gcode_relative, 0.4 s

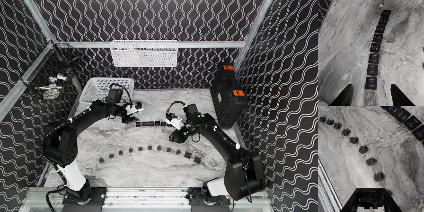R 253 -134 144, 8 57 -82, 75 -58 -32, 37. L 393 72 147, 26 -65 -71, -96 -18 -19, 56. Camera -125 -62 879, 63 0 -78, 0 -100 0

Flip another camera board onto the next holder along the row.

T1 G91 G1 X-11.7 Y-21.0 Z-25.2 A-14.1 B0.2 C9.0 S31.6
T2 G91 G1 X21.6 Y3.3 Z-28.1 A12.6 B5.8 C1.6 S57.4
